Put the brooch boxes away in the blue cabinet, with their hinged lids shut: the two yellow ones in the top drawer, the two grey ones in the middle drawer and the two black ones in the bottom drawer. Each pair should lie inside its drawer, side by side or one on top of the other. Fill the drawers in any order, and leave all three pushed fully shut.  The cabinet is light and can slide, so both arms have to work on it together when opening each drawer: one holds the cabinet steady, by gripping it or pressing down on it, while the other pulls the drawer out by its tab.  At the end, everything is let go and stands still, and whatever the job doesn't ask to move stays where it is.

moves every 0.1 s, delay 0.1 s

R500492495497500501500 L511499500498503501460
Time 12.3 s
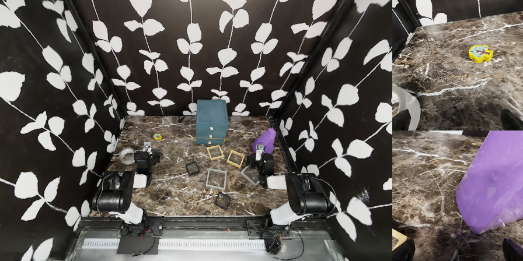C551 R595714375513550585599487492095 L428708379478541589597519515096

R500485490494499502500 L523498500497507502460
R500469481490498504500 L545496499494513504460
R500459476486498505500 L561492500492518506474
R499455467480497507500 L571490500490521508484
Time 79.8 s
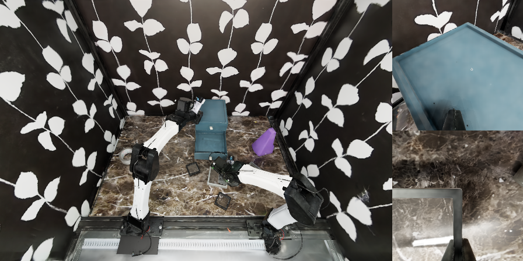C551 R545715337510595530598496479008 L510667421559546566575500433000

R494489505504500502493 L495527493490499504500
R495491505503500502493 L495527493491499504500
R498495503 L495527493491499504500
L496527493490499504500
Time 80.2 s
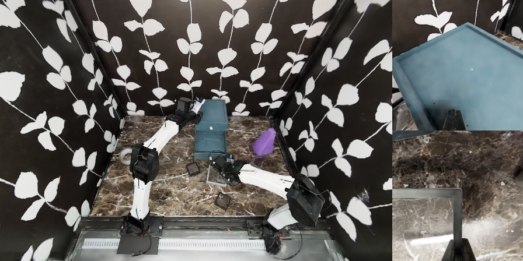C551 R544712338508594532598499479008 L510667421559546566575500433000

L496527493490499504500
L496527493490499504500
L495527493491499504500
L495527493491499504500
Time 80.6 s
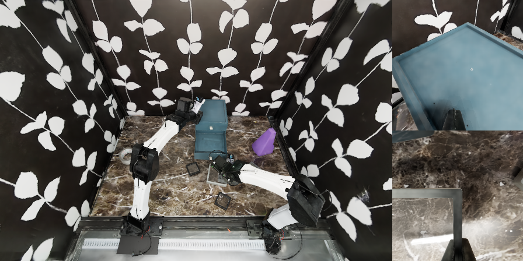C551 R544712338509594532598498479008 L510667421559546566575500433000

L495527493490499504500
L495527493490499504500
R498493497501495499493 L495527493490499504500
R497486494501491498493 L496527493490499504500
R493467491503482496493 L496527493490499504500
R489451490504476495493 L496527493491499504500
R488437499505477496493 L495527493491499504500
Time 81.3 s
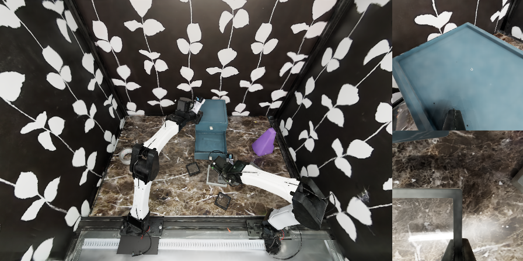C551 R543706336506594535599498487008 L510667421559546566575500433000

R490432508505481496493 L495527493491499504500
R494442521503489496493 L495527493490499504500
R497453528501493495493 L495527493490499504500
R499475544497498495493 L496527493490499504500
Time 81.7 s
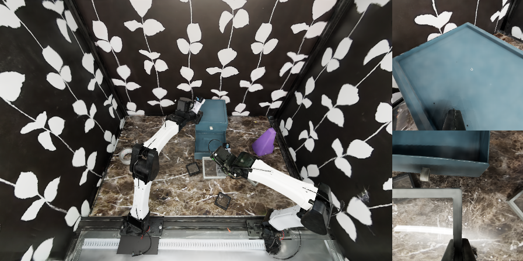C551 R536682341497590544600502503008 L510667421559546566575500433000

R498490556493501495493 L496527493491499504500
R496504562491502497493 L496527493491499504500
R492511562490501499493 L495527493491499504500
R491517551490500500493 L495527493490499504500
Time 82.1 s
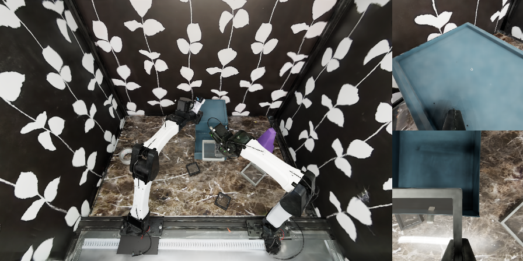C551 R536675361502591542600499497008 L510667421559546566575500433000

R490518543490499500493 L495527493490499504500
R492518529491498500493 L495527493490499504500
R494516521493498500493 L495527493490499504500
R496513509494498500493 L496527493490499504500
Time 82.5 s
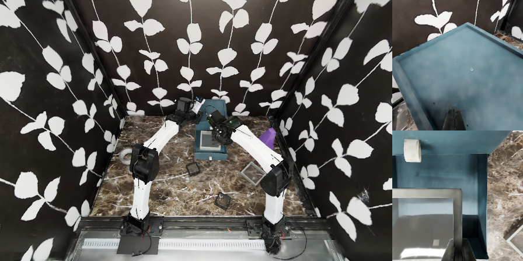C551 R534678376504593537600499493008 L510667421559546566575500433000

R497511503495497500493 L496527493490499504500
R497510501496497500493 L496527493491499504500
R497510501496497501493 L495527493491499504500
R497510501496498501493 L495527493491499504500
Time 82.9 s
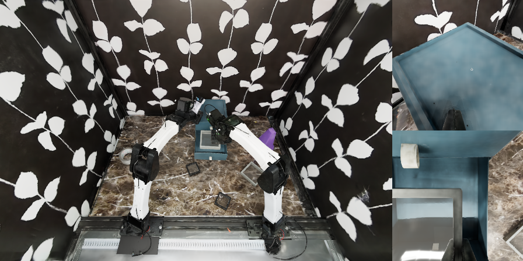C551 R534679377505593536600498493008 L510667421559546566575500433000

R496510502496498501493 L495527493490499504500
R497509502497498501493 L495527493490499504500
R498506501 L495527493490499504500
R499502500 L496527493490499504500
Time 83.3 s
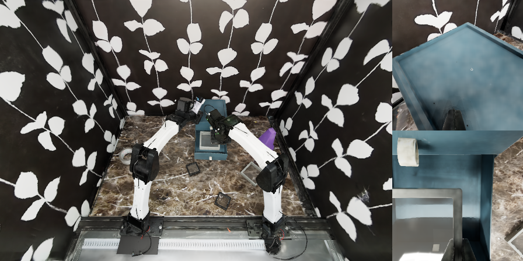C551 R533681377504594533600498495008 L510667421559546566575500433000

L496527493491499504500
L496527493491499504500
L495527493490499504500
L495527493490499504500
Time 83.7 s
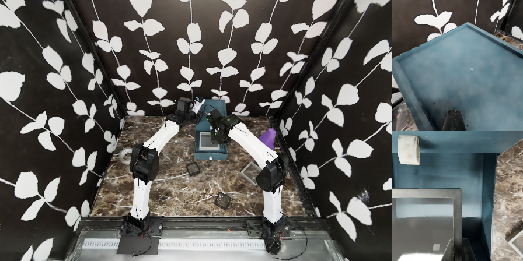C551 R533681377503595532600499496008 L510667421559546566575500433000

R501505502 L495527493490499504500
R501510504 L495527493491499504500
R501515504 L496527493490499504500
R501515505 L496527493490499504500
R500516505 L495527493491499504500
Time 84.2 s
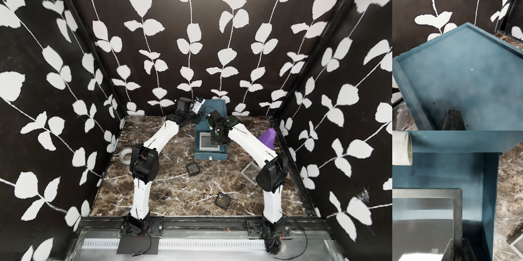C551 R533684378503595532600498495008 L510667421559546566575500433000

R500515504 L495527493491499504500
R499519504 L495527493490499504500
R499522504 L496527493490499504500
R499524505 L496527493490499504500
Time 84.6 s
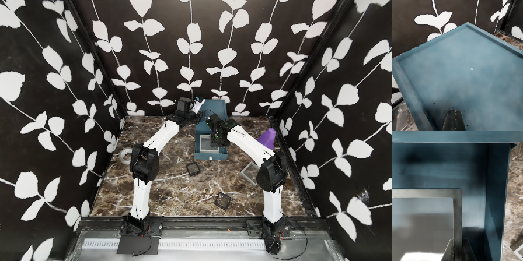C551 R534691378504595531600497495009 L510667421559546566575500433000

R499523507503500501493 L496527493491499504500
R499519507503500502493 L495527493491499504500
R498515506503500502493 L495527493491499504500
R498508505503500502493 L495527493490499504500
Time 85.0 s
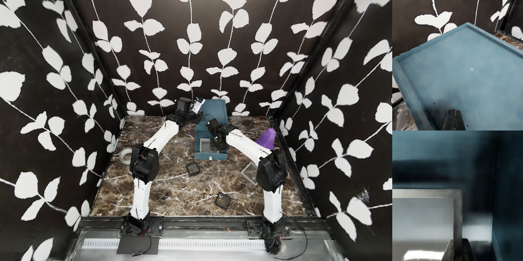C551 R534700379504595531600497495009 L510667421559546566575500433000

R498503504 L495527493490499504500
R498499503 L495527493491499504500
R499498501 L496527493490499504500
L496527493490499504500
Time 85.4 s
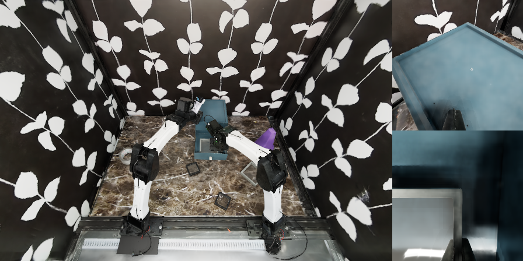C551 R534702380503595532600498495009 L510667421559546566575500433000

L495527493490499504500
L495527493490499504500
R500498499 L495527493491499504500
R500497500 L496527493490499504500
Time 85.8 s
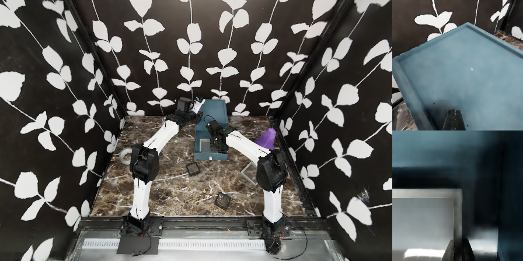C551 R534702380503595532600498495009 L510667421559546566575500433000

R500497500 L496527493490499504500
R500497500 L496527493490499504500
R500497500 L495527493491499504500
R500497500 L495527493491499504500
R500497500 L495527493490499504500
R500497500 L495527493490499504500
R500497500 L496527493490499504500
L496527493491499504500
L495527493491499504500
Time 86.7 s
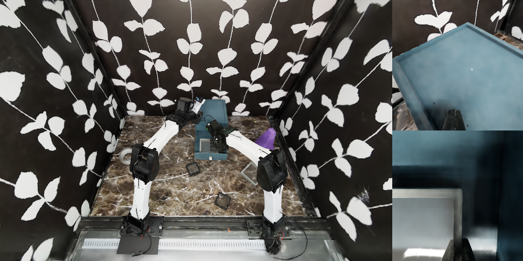C551 R534702380503594533600499495009 L510667421559546566575500433000

L495527493490499504500
L495527493490499504500
R500501500500500499514 L495527493490499504500
R500500500500500499510 L496527493490499504500
R500500500500500500507 L496527493491499504500
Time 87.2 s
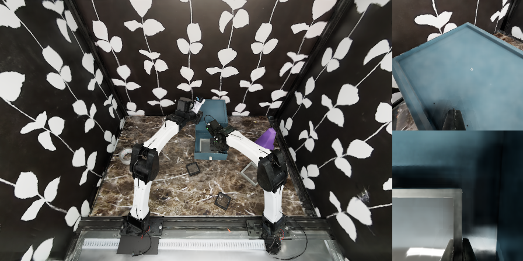C551 R534701380503594533600499495014 L510667421559546566575500433000

L496527493490499504500
L495527493490499504500
L495527493490499504500
R500493500 L495527493491499504500
R500485500 L495527493490499504500
R500473499 L495527493490499504500
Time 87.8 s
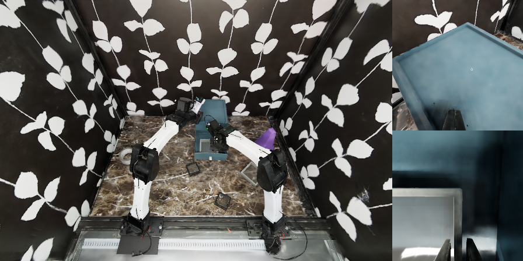C551 R534701380503594533600499495018 L510667421559546566575500433000

R500463499 L495527493490499504500
R501456497 L496527493491499504500
R502454493 L496527493490499504500
R514460488498495499513 L495527493490499504500
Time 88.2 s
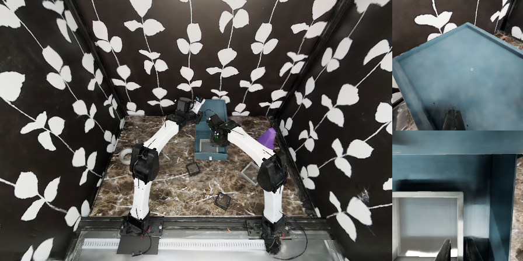C551 R533690381501594535600501495018 L510667421559546566575500433000

R527469484498489500513 L495527493491499504500
R548486476497482500508 L495527493491499504500
R563495475499478502500 L495527493490499504500
R567511476501475502500 L495527493490499504500
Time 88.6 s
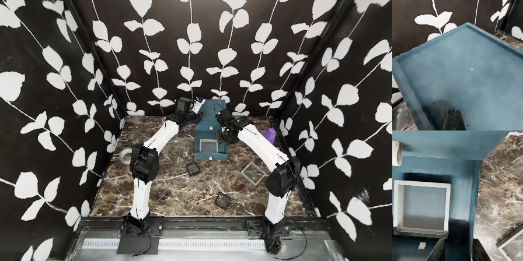C551 R543680376497594535600502504030 L510667421559546566575500433000

R560521482504472503500 L496527493490499504500
R552532486506470503500 L496527493490499504500
R549538489507470504500 L496527493491499504500
R547540491508470503500 L495527493491499504500
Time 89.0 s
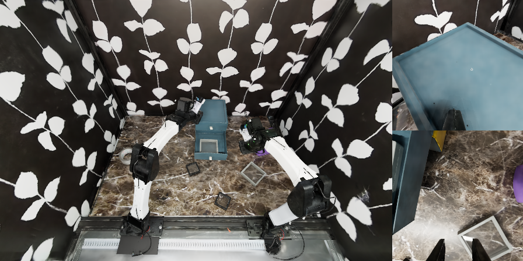C551 R569687366490594533598503522030 L510667421559546566575500433000

R546540492509470503500 L495527493490499504500
R542541494510469503500 L495527493490499504500
R540544493511468503500 L495527493490499504500
R530542496511469503500 L496527493490499504500
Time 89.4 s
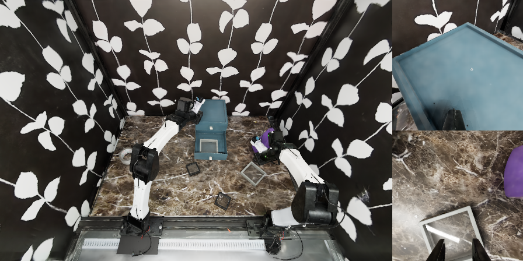C551 R589702360482593532591504541030 L510667421559546566575500433000

R522541498510471502500 L496527493491499504500
R507535503508477502500 L496527493491499504500
R497530504506484503500 L495527493491499504500
R492518505504490503500 L495527493490499504500
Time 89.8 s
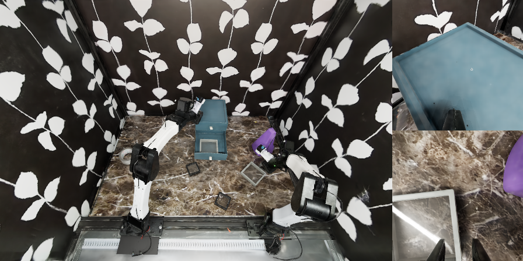C551 R598714357475591534581500559030 L510667421559546566575500433000

R493511504503494504500 L495527493490499504500
R493507502501496504500 L495527493491499504500
R493507500499497505500 L495527493490499504500
R492508498498498505500 L495527493490499504500
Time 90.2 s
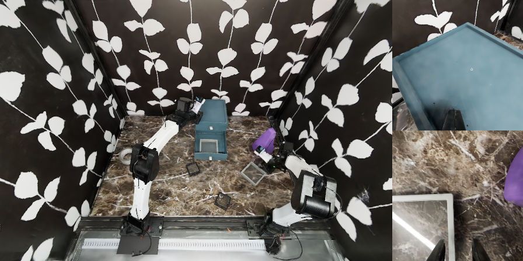C551 R598715359474589537577496564030 L510667421559546566575500433000

R492508497498498505500 L496527493490499504500
R493507497498498504500 L496527493490499504500
R495504498498499503500 L496527493491499504500
R497502499 L495527493491499504500
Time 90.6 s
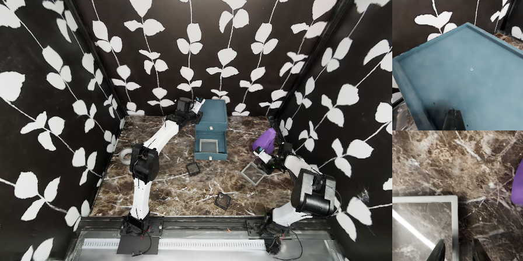C551 R597717359471589535576499565030 L510667421559546566575500433000

L495527493490499504500
L495527493490499504500
L495527493490499504500
L496527493491499504500
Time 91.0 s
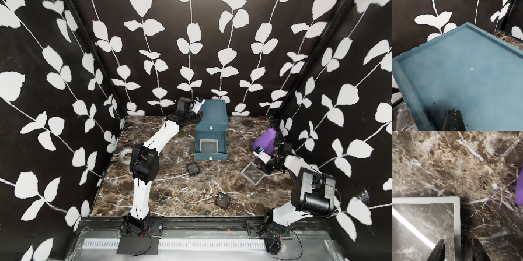C551 R596717358470589535576501565030 L510667421559546566575500433000

R499505499500499500500 L496527493491499504500
R499511500500498500500 L495527493490499504500
R499516500 L495527493490499504500
R499519500 L495527493490499504500
R500517500499499498500 L496527493491499504500
R502515500498500498500 L496527493490499504500
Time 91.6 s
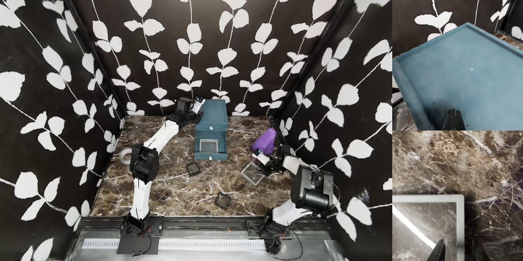C551 R596722357469589532575503566030 L510667421559546566575500433000

R502514500496500497500 L495527493490499504500
R503516498495501496500 L495527493491499504500
R503517497494501495470 L495527493491499504500
R504518495494501495470 L496527493490499504500
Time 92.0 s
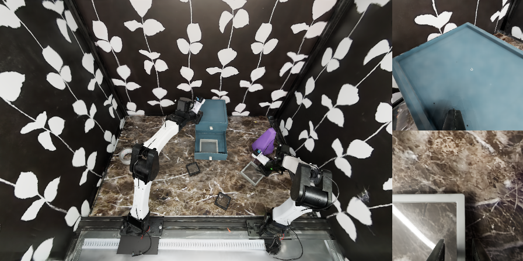C551 R595723358467589532575504566022 L510667421559546566575500433000

R505517493493501494487 L495527493490499504500
R505518490492501494493 L495527493490499504500
R503507493497500496493 L495527493490499504500
R503496497502500498493 L496527493490499504500
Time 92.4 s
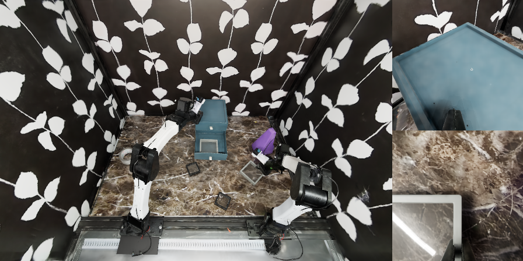C551 R595723360467588533575503566008 L510667421559546566575500433000

R502481496 L496527493490499504500
R503466495 L496527493490499504500
R502461497 L495527493491499504500
R504462501502500497493 L495527493491499504500
R504477500 L495527493490499504500
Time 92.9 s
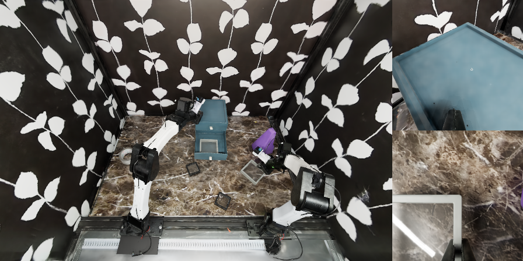C551 R595716359467588534575502567008 L510667421559546566575500433000

R503488498 L495527493490499504500
R503493498 L495527493490499504500
R504493501 L496527493490499504500
R504492503502500497493 L496527493491499504500
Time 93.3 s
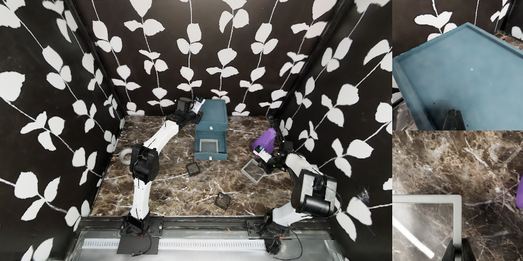C551 R594713358466589532574504567008 L510667421559546566575500433000

R505492504502500497493 L496527493491499504500
R505492504502500497493 L495527493490499504500
R504494503502500498493 L495527493490499504500
R502497501 L495527493490499504500
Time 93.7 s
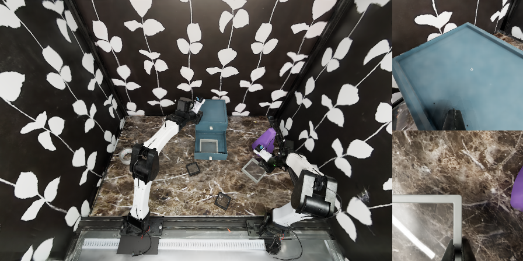C551 R595712359468589534574501567008 L510667421559546566575500433000

L495527493490499504500
L495527493490499504500
L496527493491499504500
L496527493491499504500
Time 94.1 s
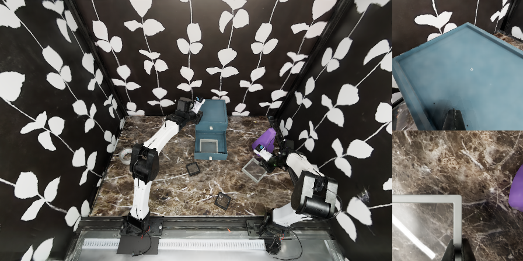C551 R595711358469589533574501567008 L510667421559546566575500433000

L495527493490499504500
R493491500499501502493 L495527493490499504500
R487481500499502505493 L495527493490499504500
R474462502498505509493 L496527493490499504500
R461447502497507513493 L496527493490499504500
R448439503495509517493 L496527493490499504500
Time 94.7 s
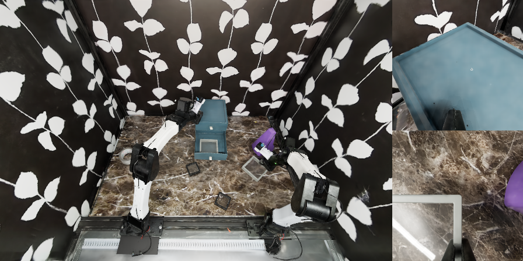C551 R593705359468588534576502565008 L510667421559546566575500433000

R441437501493512519493 L495527493491499504500
R435447504492518516493 L495527493491499504500
R431456508491523512493 L495527493491499504500
R429469516492531505493 L495527493490499504500
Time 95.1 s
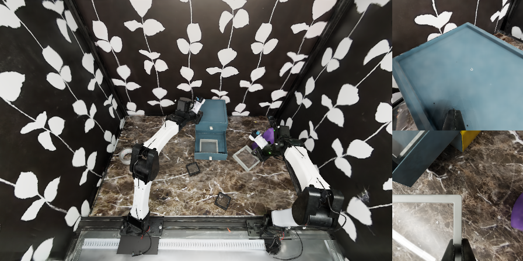C551 R575684363460584537579511560008 L510667421559546566575500433000

R433478526494538499493 L495527493490499504500
R438492535495543493493 L496527493490499504500
R443503542497547490493 L496527493490499504500
R455512540498546489493 L495527493490499504500
